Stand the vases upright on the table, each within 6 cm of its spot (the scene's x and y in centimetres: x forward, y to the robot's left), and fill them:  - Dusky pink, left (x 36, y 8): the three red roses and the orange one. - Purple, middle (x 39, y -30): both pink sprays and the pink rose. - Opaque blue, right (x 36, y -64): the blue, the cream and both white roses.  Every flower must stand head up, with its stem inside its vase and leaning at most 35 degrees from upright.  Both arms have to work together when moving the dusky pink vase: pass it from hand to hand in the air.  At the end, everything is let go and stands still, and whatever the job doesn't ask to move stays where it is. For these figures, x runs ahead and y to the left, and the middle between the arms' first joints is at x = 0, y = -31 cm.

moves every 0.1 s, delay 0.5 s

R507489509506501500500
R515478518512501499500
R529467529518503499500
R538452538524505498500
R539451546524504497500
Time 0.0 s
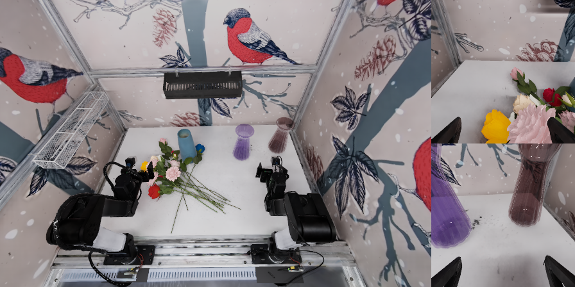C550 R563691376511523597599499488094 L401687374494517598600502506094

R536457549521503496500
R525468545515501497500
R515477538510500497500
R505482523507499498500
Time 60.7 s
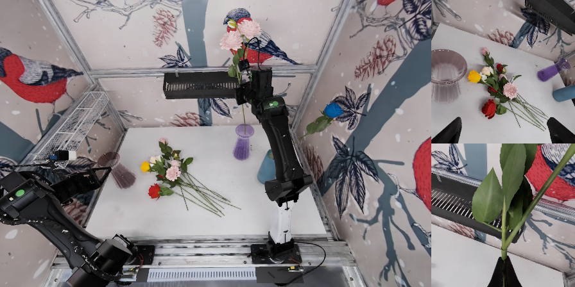C550 R523604416476530592594485530004 L394636332531547582589455492094

R495471499511498505496
R495472499510498505496
R496474499509499504496
R498478498508499503496
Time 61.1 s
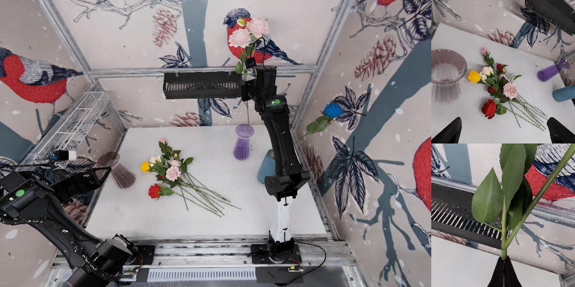C550 R528604422479527594596487525004 L394636332531547582589455492094

R499484500506500502496
R500494501
hold
hold
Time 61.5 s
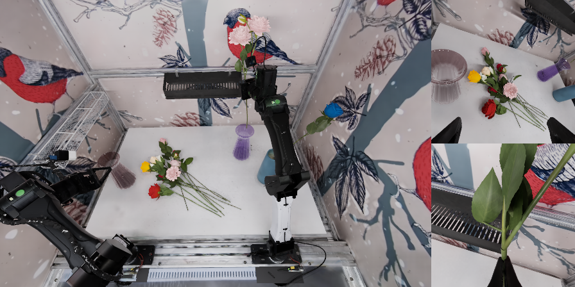C550 R528602422477524595596488526004 L394636332531547582589455492094

hold
hold
hold
R500503501
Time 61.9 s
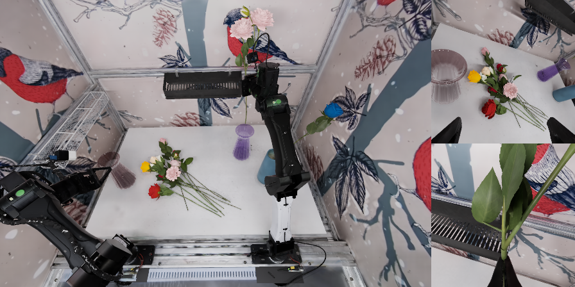C550 R527597422477517596596489526004 L394636332531547582589455492094

R500505502
R500505502
R500506502
R500505502
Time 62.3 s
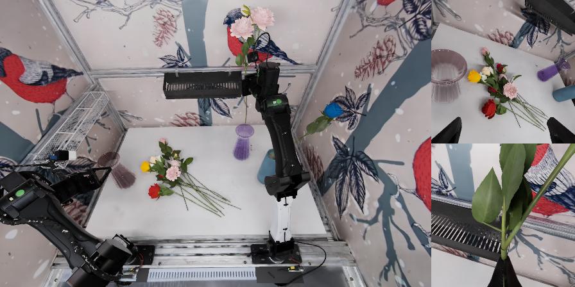C550 R527596421477516596596489525004 L394636332531547582589455492094

R500505501
R500504501
R500504500
R500503500
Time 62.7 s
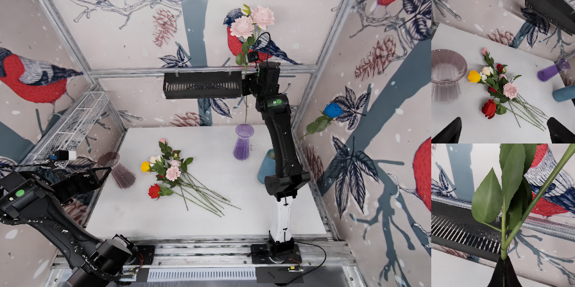C550 R527595421477516596596489525004 L394636332531547582589455492094

hold
hold
R500504501503499500496
R499506503505499501496
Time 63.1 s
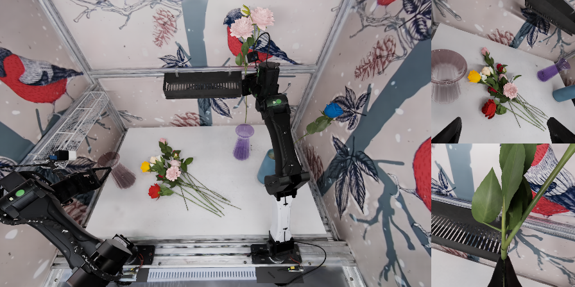C550 R527596422477517596596489525004 L394636332531547582589455492094

R500510500506499501497
R501494494512500502497
R503486488514500503497
R504483486516500503496
R504489488516500503497
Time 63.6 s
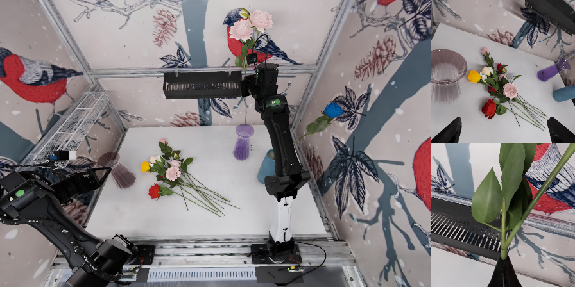C550 R527602423477521595596489526004 L394636332531547582589455492094

R503499491514499503497
R502507492513499503497
R502510491513499503496
R503511487513499503496
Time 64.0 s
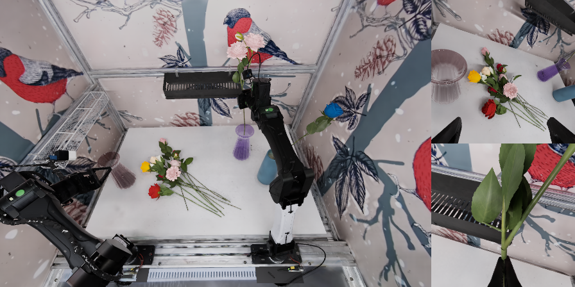C550 R526618425477526594596489527004 L394636332531547582589455492094

R503509485514499503496
R505506484514499503496
R506506484514500503496
R507504486513500503496
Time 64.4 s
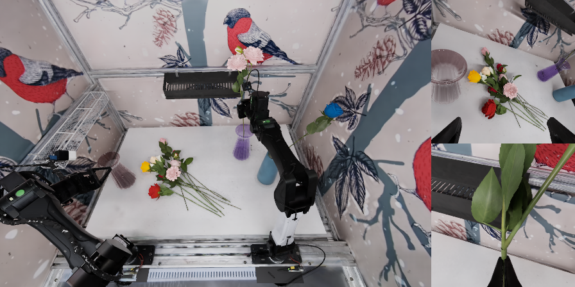C550 R526631423477525594596489527004 L394636332531547582589455492094

R506503487512500502496
R505500489510499502496
R505499490508499502496
R504495492506499501496
